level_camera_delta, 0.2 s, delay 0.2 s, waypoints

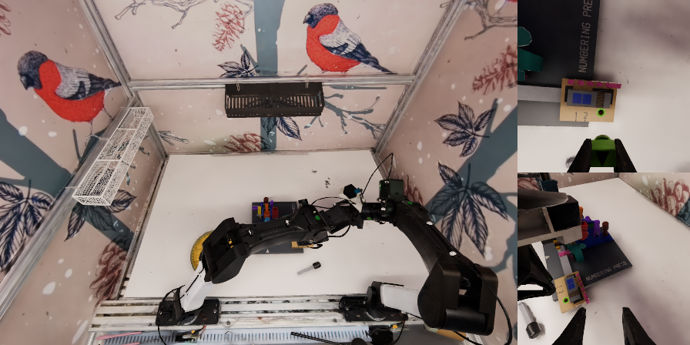R 264 702 404, -78 52 35, 42 1 91, 30. L 169 770 341, 11 93 34, 98 -16 11, 20. Camera 883, -1 77 64, 100 1 0

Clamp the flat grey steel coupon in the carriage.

R501500501500501498499 L502515505516505515480
